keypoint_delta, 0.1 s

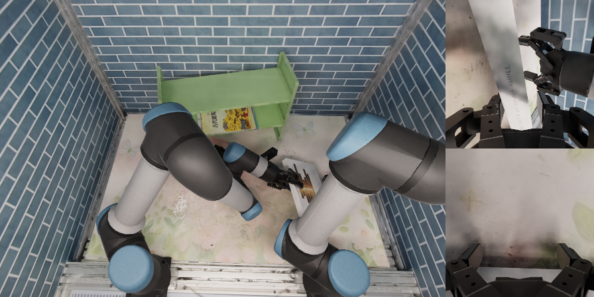R 420 984 403, 17 98 3, 17 0 -99, 85. L 261 900 421, 84 48 -25, 48 -87 -8, 37. Camera 1000, -1 83 55, 100 2 0

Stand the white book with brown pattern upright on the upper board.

R500500500499500504500500495 L497502502500502512505491498
